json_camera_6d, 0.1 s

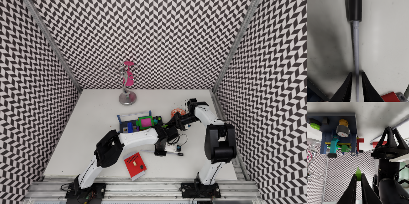R 86 139 825, -87 37 34, 12 81 -58, 11. L 49 309 864, 8 64 76, -11 77 -63, 21. Camera 880, -1 -63 -77
{"right": {"position": [0.086, 0.139, 0.825], "rotation": [0.486, 0.464, 0.741, 0.115, 0.806, -0.580], "gripper": 0.011}, "left": {"position": [0.049, 0.309, 0.864], "rotation": [0.990, 0.035, -0.134, -0.113, 0.768, -0.631], "gripper": 0.021}}

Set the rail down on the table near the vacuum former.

{"right": {"position": [0.086, 0.139, 0.825], "rotation": [0.486, 0.463, 0.741, 0.115, 0.807, -0.579], "gripper": 0.000}, "left": {"position": [0.047, 0.306, 0.861], "rotation": [0.990, 0.043, -0.136, -0.119, 0.773, -0.623], "gripper": 0.022}}
